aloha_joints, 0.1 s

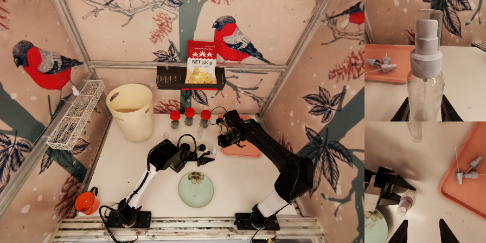R joints 23 94 82 -58 0 -3, 343 -159 182, 31 15 -94, 44 -90 1, 39. L joints -38 144 64 77 48 3, 333 -118 46, 6 -100 -5, -100 -6 -1, 36. Camera -153 78 916, 66 -1 -75, 1 -100 3
[-0.662, 2.509, 1.119, 1.342, 0.839, 0.056, 0.38, 0.399, 1.636, 1.439, -1.010, -0.009, -0.059, 0.42]

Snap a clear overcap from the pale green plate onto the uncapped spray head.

[-0.661, 2.474, 1.104, 1.310, 0.836, 0.049, 0.15, 0.305, 1.668, 1.439, -1.043, -0.036, -0.091, 0.42]
